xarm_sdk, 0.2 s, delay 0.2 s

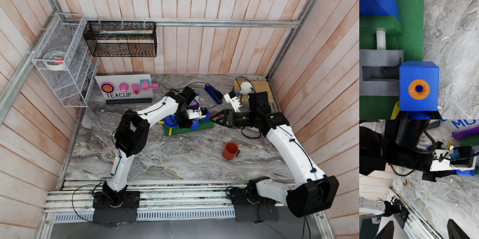R 255 -126 257, 29 81 -51, 30 -59 -75, 63. L 345 -26 73, 6 -31 -95, -98 -19 0, 22. Camera -180 50 950, 54 -3 -84, -3 -100 2
right.set_servo_cartesian([254.9, -125.5, 257.5, -124.4, -24.6, -4.1])
right.set_gripper_position(573)
left.set_servo_cartesian([345.2, -25.6, 73.3, 179.7, -18.6, -79.1])
left.set_gripper_position(198)

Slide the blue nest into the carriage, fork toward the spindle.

right.set_servo_cartesian([254.8, -125.6, 257.3, -124.4, -24.5, -4.1])
right.set_gripper_position(584)
left.set_servo_cartesian([351.2, -27.9, 75.3, 179.6, -19.4, -79.5])
left.set_gripper_position(0)
